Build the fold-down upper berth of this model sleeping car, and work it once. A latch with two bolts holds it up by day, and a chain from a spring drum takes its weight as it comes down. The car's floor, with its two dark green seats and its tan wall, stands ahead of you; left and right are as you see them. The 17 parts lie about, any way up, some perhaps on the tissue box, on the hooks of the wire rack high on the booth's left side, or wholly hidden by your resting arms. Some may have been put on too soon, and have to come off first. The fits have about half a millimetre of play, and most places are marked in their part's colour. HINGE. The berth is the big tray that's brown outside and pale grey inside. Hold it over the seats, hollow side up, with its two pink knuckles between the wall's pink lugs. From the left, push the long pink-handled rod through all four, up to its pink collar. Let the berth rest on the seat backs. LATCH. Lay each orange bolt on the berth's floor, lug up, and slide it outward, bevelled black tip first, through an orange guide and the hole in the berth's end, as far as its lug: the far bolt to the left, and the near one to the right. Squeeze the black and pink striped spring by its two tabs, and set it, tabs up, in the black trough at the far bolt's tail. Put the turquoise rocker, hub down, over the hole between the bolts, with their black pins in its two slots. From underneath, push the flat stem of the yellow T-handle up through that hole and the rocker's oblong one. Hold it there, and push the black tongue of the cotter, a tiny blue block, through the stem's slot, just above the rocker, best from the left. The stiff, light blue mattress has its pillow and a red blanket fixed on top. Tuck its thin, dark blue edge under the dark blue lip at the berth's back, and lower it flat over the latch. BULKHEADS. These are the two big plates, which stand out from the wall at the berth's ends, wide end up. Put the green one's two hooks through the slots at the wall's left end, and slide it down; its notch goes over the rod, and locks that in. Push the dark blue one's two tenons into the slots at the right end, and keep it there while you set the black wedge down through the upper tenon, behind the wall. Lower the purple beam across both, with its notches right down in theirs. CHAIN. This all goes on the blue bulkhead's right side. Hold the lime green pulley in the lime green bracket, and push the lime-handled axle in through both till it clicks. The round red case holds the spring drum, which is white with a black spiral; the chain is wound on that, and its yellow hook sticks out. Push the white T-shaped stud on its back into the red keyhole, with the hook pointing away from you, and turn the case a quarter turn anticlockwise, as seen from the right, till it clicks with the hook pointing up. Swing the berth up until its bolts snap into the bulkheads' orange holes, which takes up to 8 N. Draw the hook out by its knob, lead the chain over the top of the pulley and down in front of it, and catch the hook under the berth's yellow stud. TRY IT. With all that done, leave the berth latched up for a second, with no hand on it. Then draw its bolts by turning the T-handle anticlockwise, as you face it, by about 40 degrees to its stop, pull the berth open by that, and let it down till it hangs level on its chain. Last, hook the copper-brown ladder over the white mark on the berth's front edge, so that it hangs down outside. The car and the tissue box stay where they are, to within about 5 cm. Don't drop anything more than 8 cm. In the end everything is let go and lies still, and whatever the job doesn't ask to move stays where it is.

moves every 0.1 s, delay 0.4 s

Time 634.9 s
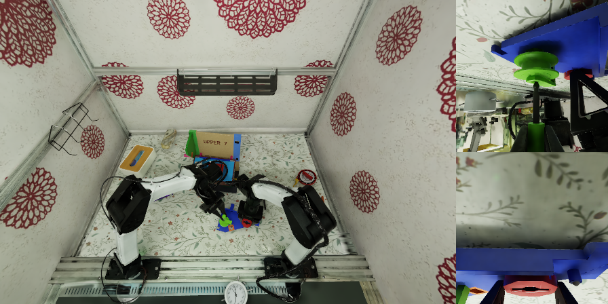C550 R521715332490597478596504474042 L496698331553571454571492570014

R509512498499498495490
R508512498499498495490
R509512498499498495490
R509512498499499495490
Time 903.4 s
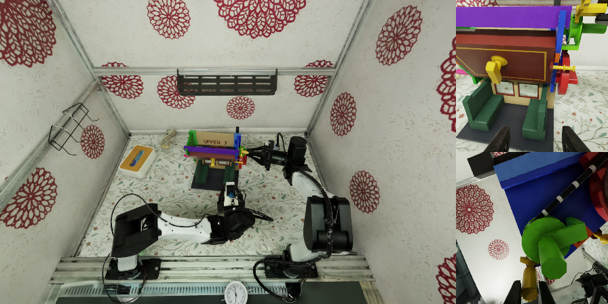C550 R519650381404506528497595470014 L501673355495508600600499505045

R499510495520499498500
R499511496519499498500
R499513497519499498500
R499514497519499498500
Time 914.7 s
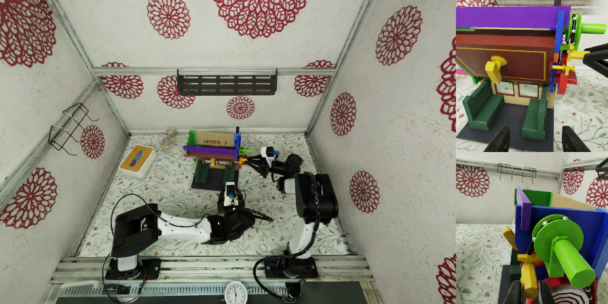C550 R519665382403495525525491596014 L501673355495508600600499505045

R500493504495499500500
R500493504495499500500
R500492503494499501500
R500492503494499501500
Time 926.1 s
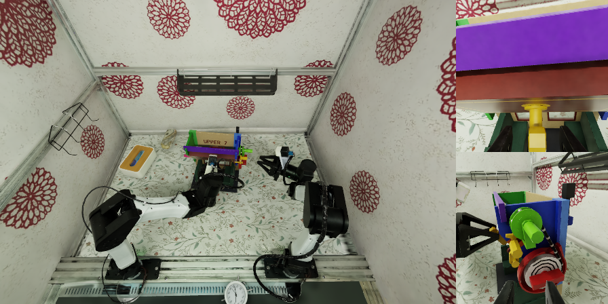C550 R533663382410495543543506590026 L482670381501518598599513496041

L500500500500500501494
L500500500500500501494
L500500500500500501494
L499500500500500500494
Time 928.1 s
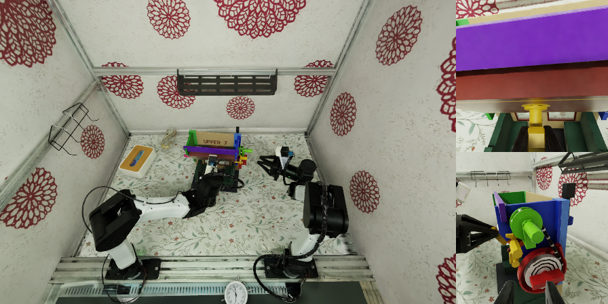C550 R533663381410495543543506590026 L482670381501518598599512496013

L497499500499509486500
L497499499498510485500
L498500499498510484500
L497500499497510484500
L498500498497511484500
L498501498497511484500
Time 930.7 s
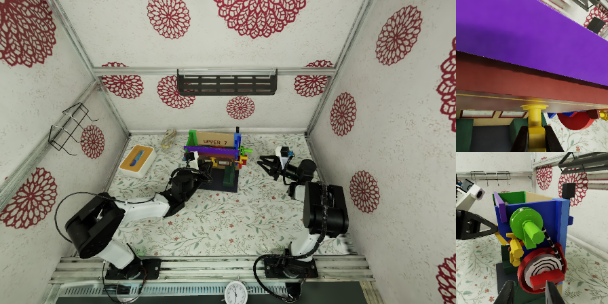C550 R533663381410495543543506590026 L480670382546515587582455464013

L499502499
L499502499
L499502499
hold
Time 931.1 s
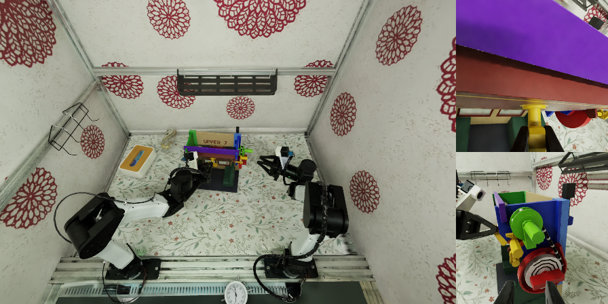C550 R533663381410495543543506590026 L480670382548515587581454463013

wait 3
L499503499500500502500
L499505497501501503500
L499507496502501505500
L499508495503501506500
L500507496504500508500
L500507496504499509500
L501506496505498510500
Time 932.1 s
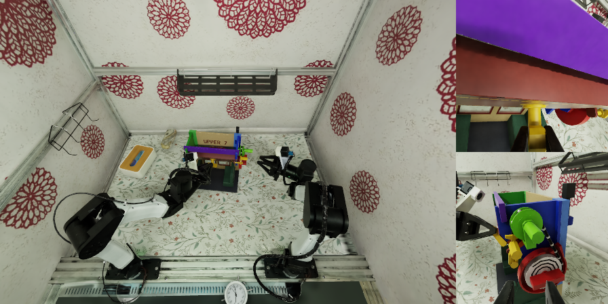C550 R533663381410495543543506590026 L480671381549515586580454463014

L500507497506497511500
L499505499506497509500
L499503501505497507500
L499500502505497505500
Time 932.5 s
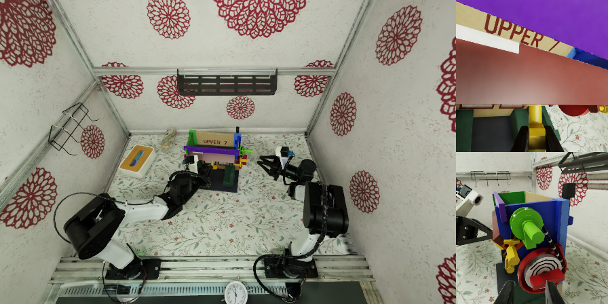C550 R533663381410495543543506590026 L480674380550517585581457461013

L499499503505497504500
L499499503505497504500
L499498503504497504500
L500498503504497504500
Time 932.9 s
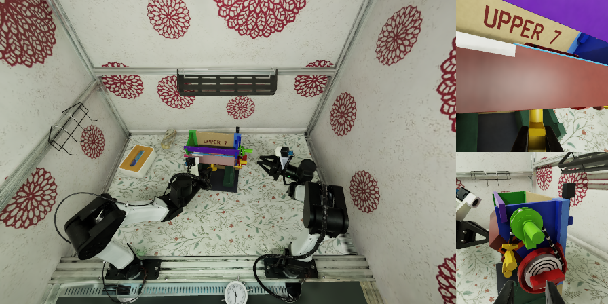C550 R533663381410495543543506590026 L480676378549518586584462461013

L500498503504497504500
L500502501506495508500
L500506500508492512500
L500508499509489516500
L501509499508487517500
L501510499508486518500
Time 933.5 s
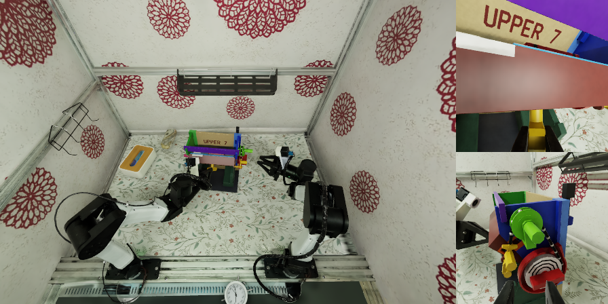C550 R533663381410495543543506590026 L480676378548518586584463461013

L501511499507485518500
L501511500507484518500
L501511500506483517500
L500513501505484516500
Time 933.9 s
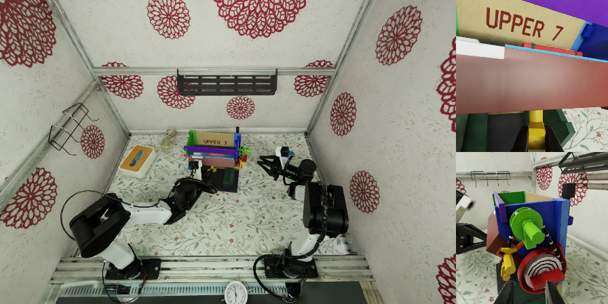C550 R533663381410495543543506590026 L480677377540518590590473466013

L500516501504485515500
L499519501503488512500
L499522501503490511500
L499523502502493509500
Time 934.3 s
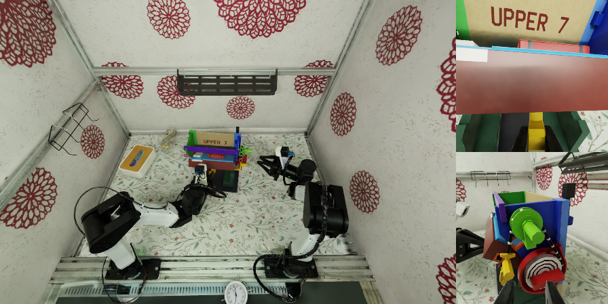C550 R533663381410495543543506590026 L481680376526517595596486477013

L499524502502494508500
L500523503502495507500
L500521504503495506500
L500518504503496506500
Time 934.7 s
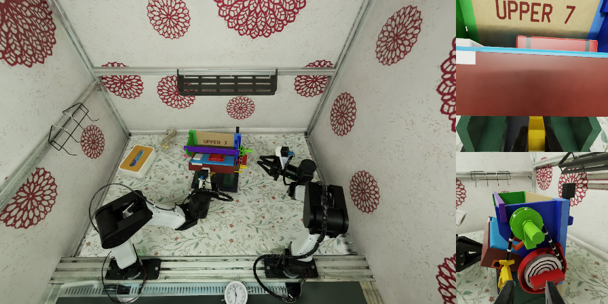C550 R533663381410495543543506590026 L481684375516515598599492485013

L500514504502495505500
L501510504502494504500
L501509505502493504500
L501510505502491504500
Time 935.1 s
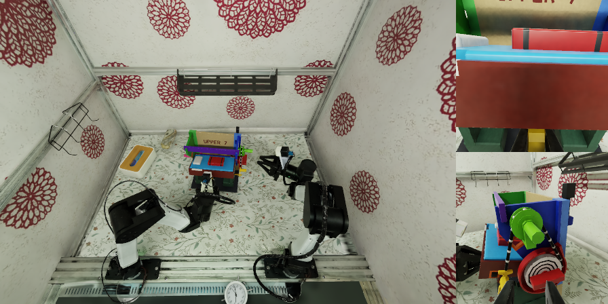C550 R533663381410495543543506590026 L481691375512514598599495488013

L501510505502490504500
L501508505502491503500
L500505504502493503500
L500503504502495502500
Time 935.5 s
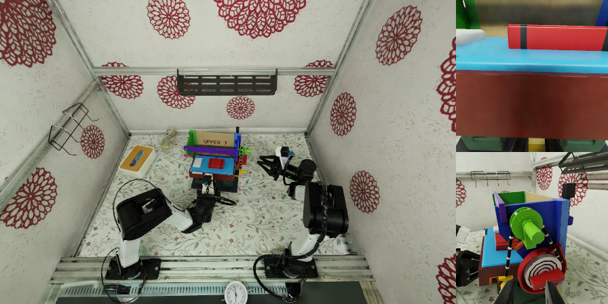C550 R533663381410495543543506590026 L482694376510514598600497491013

L500501503502496502500
L500501503502496502500
L500501503502496502500
L500500503501497502500
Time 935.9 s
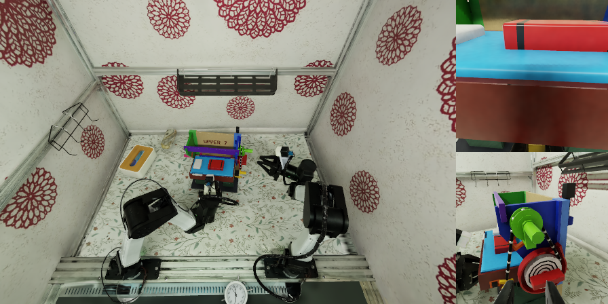C550 R533663381410495543543506590026 L482696376505514599600498495013

L500499503
L500497502
L500497502
L500497502
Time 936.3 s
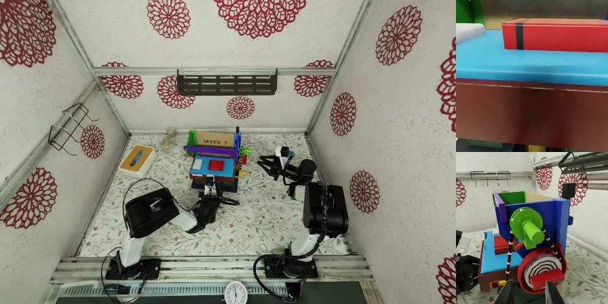C550 R533663381410495543543506590026 L482697377503513599600499497013

L500497502
L501499502501498499500
L501500503501497499500
L501501503501496499500
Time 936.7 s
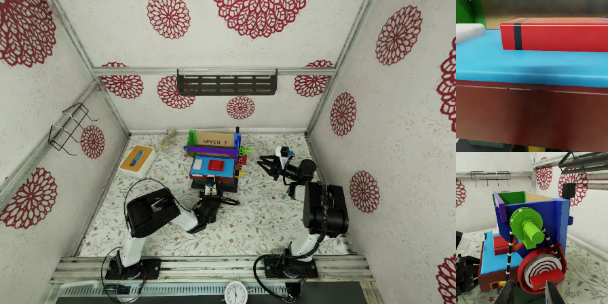C550 R533663381410495543543506590026 L482697377502513599600500498013

L501502503500496498500
L501501503500497498500
L501500503
L501500502
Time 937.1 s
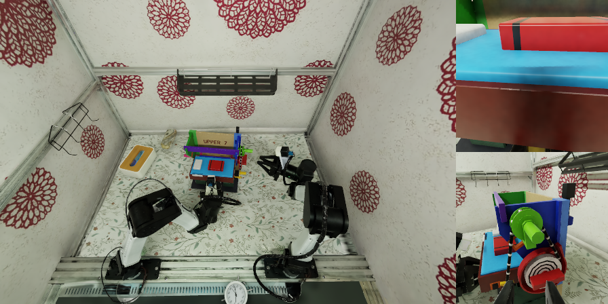C550 R533663381410495543543506590026 L482697377499513599600501501013

L501499502
L501499502
L501499502
L501499502
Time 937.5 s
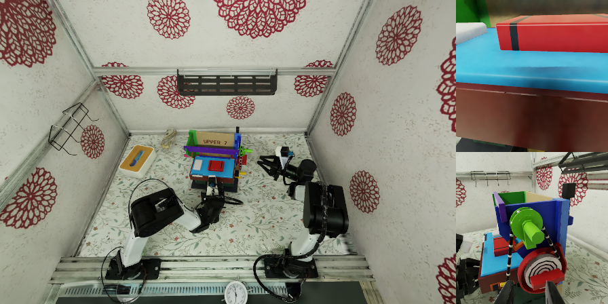C550 R533663381410495543543506590026 L482698377496513599600502504013

L501499502
L501499502500500497521
L501499502500500497521
L501500501500501498513
L502502499
L502502499
L502502499
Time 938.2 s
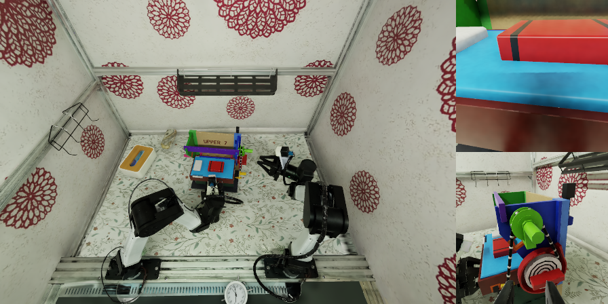C550 R533663381410495543543506590026 L482697378495512599600501505027

L503501489
L503500479
L502500480
L502497477
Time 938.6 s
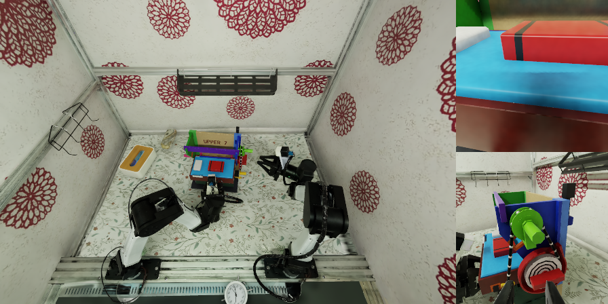C550 R533663381410495543543506590026 L482697378494512599600501506034

L500493478
L499491477
L498491482
L498492484
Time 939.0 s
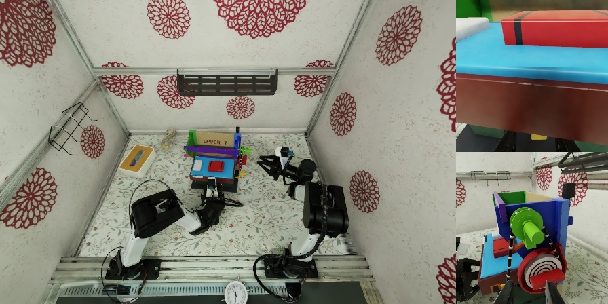C550 R533663381410495543543506590026 L482699375496513599600500504034

L496494485
L497495484
L497495484
L497495485
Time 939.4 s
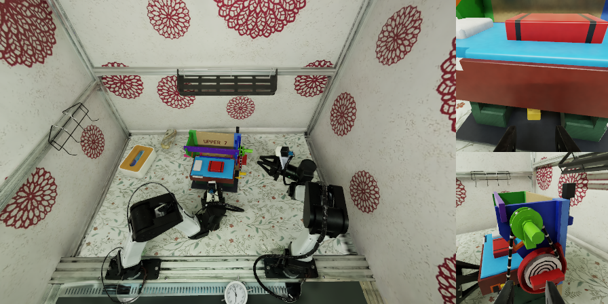C550 R533663381410495543543506590026 L483698370497512599600499504034

L497495485
L497495487
L497494490
L496495492
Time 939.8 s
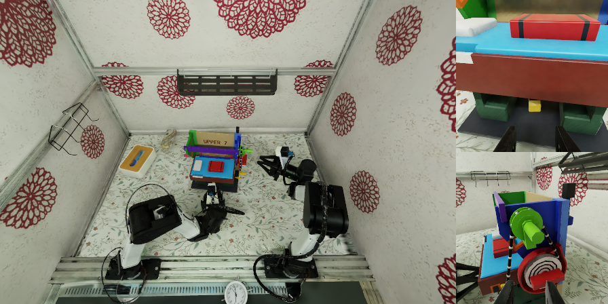C550 R533663381410495543543506590026 L483698367496512599600498504034

L496495493
L497495493
L497495493
L498495495
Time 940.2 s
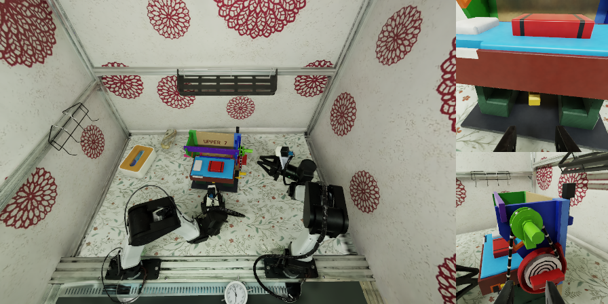C550 R533663381410495543543506590026 L483698365496512599600498504034

L499498497
hold
hold
hold
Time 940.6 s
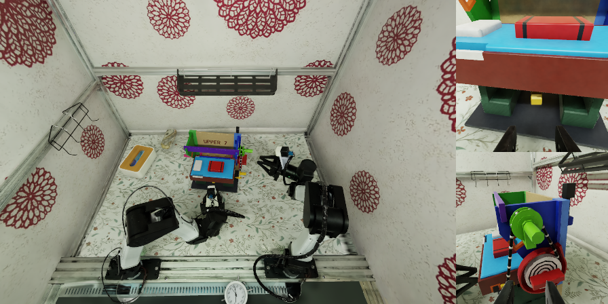C550 R533663381410495543543506590026 L483697364496512599600499504034

hold
hold
R510506497493503496540
R520512493486506492540
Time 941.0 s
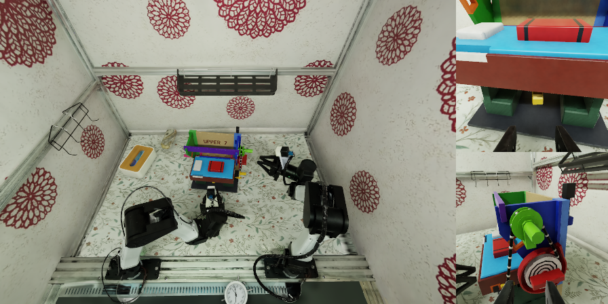C550 R533663381410495543543506590026 L482697363495512599600500505034

R528517490481508489522
R530524488477509488500
R530534488472509488500
R533541484468510488500
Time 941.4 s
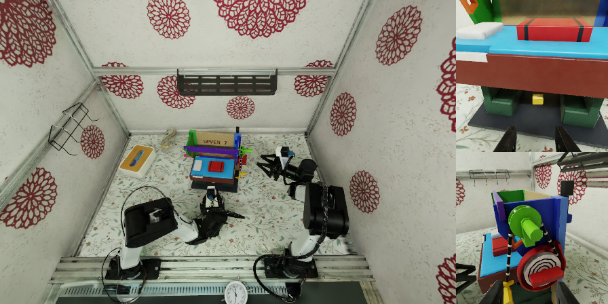C550 R535664381411498545545507589054 L482697363495512599600500505034

R534539479467511487500
R534536475467511486500
R532534472468510485500
R528533471469508486500
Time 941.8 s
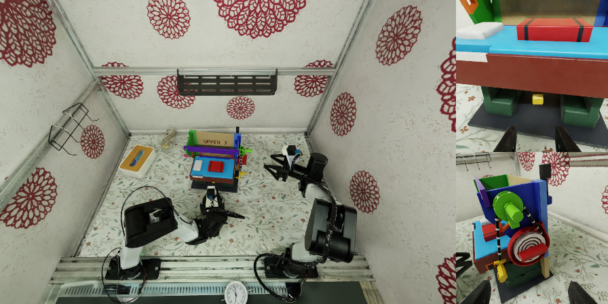C550 R544666381416513553555513583066 L482697363495512599600500505034

R526532473469508487500
R527531475470508488500
R529530476470509489500
R530528477471509489500
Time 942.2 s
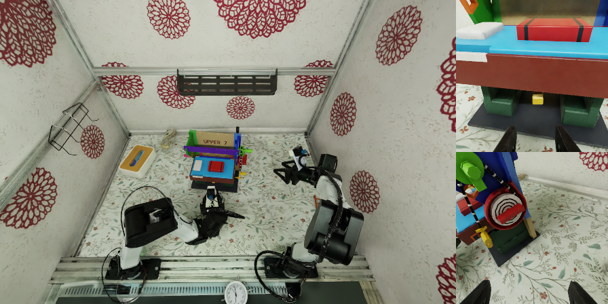C550 R557673378428539558568525569066 L482697363495512599600500505034

R530527478472509489500
R530525478472509488500
R530524478473509488500
R531523478472510489500
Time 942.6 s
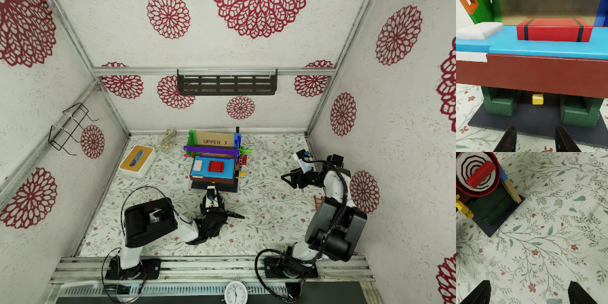C550 R566681373441562552579531554066 L482697363495512599600500505034

R531523477472511489500
R532523477472512489500
R532522477472512489500
R532521477472513489500
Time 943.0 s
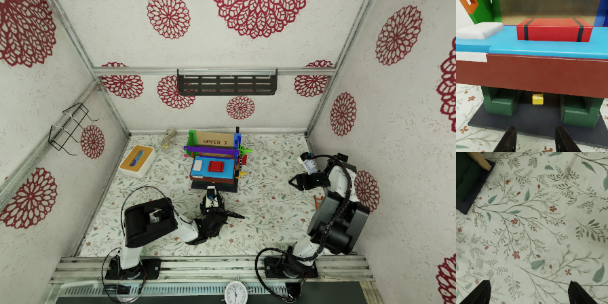C550 R577687369455579541587529539066 L482697363495512599600500505034

R532521477472513489500
R532520475472513489500
R532519475472513489500
R530518475473512489500
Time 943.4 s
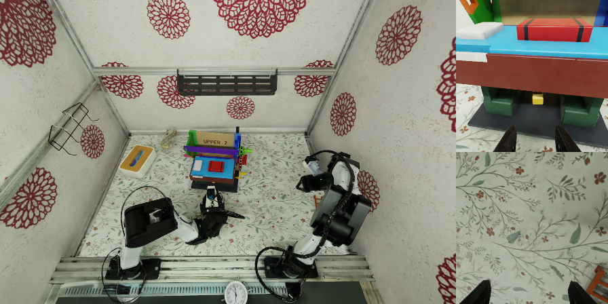C550 R587694365470592525594524523066 L482697363495512599600500505034

R521513479478509492500
R517510479480508494500
R515508481482508495500
R515508482483508495500
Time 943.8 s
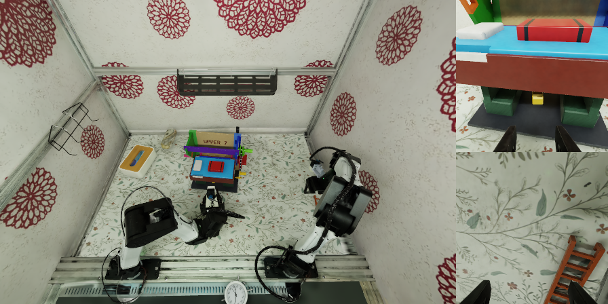C550 R598700361484599506599515506066 L482697363495512599600500505034

R510507483485506497500
R507505484487505498500
R506504485488504498500
R506504486488504498500
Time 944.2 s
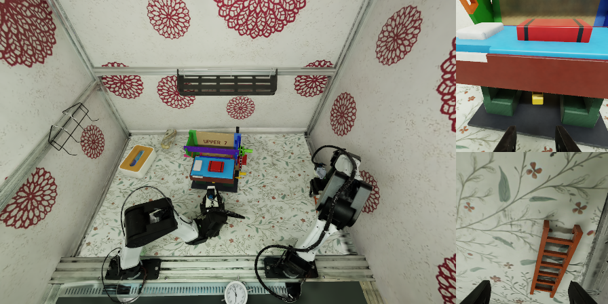C550 R604703358493599493600507497066 L482697363495512599600500505034

R506505486488504499500
R505505486488504499500
R504504486489504499500
R502502487490503500500
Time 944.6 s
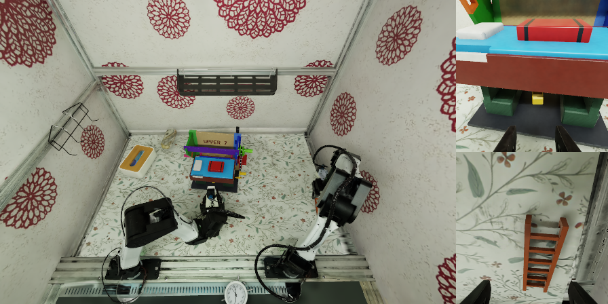C550 R608705357497599486600502492066 L482697363495512599600500505034

R499501488492502501500
R498500489493502502500
R497500489493502502500
R496500490493501503500
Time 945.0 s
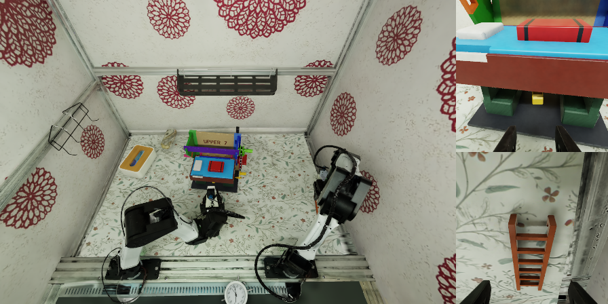C550 R610707356500598480599498489066 L482697363495512599600500505034

R496500490493501503500
R497500491494501502500
R497500493496501502500
R498499496
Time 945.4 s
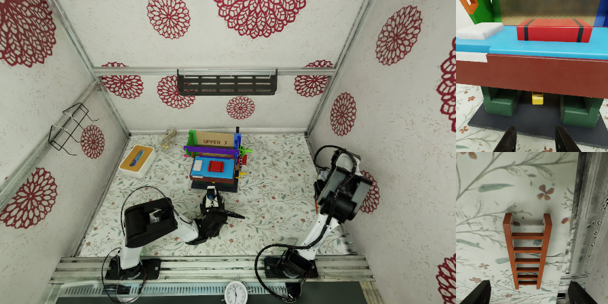C550 R611707355500598479599497488066 L482697363495512599600500505034

hold
hold
hold
hold
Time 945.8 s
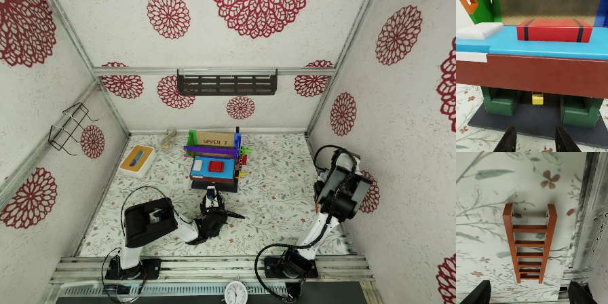C550 R610707353498597474599499488066 L482697363495512599600500505034

R500510496
R500517493
R499522491
R500521493
R501517498503498498500
R502515500504498498500
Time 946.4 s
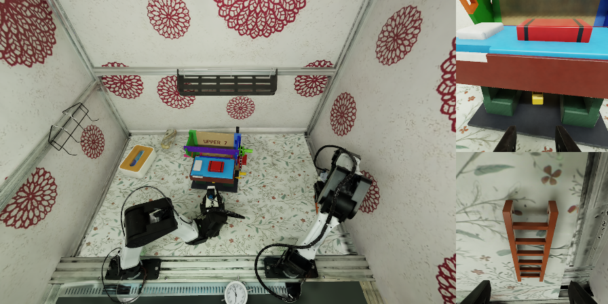C550 R610707352497596473599499487066 L482697363495512599600500505034

R502512500503498498500
R502510500503498498500
R502509500503498499500
R501510499502498499500
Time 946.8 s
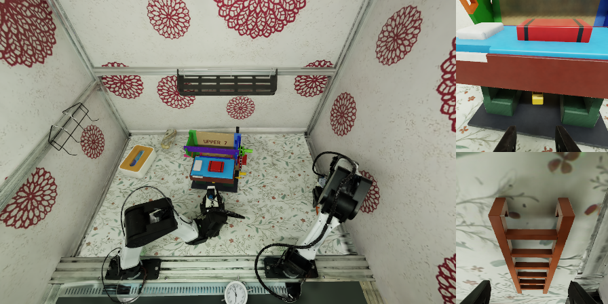C550 R609713349496596472599500486066 L482697363495512599600500505034

R501510499502497499500
R500508499502497499500
R500506500502497499500
R501503500
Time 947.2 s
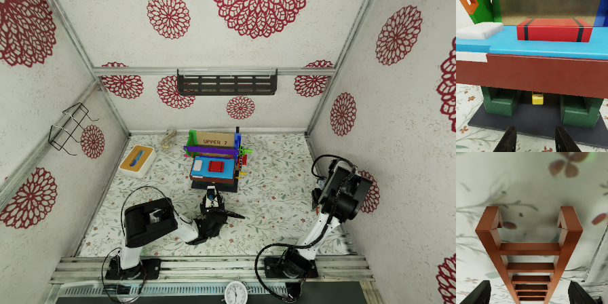C550 R609716348497596473599499485066 L482697363495512599600500505034

R501502501
hold
hold
hold
